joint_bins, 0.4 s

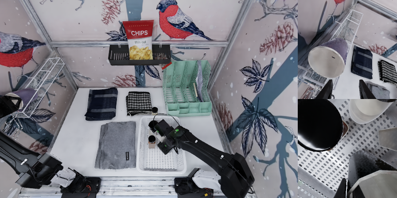R joints 41 71 48 -54 4 -2, 183 -154 96, 19 11 -97, 68 -74 5, 8. L joints 62 82 117 -79 43 15, 242 504 435, 85 14 -51, 32 -91 27, 39. Camera -121 -63 896, 63 0 -77, 0 -100 0

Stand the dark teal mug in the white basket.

127 127 129 127 127 127 75 125 137 116 145 143 139 113
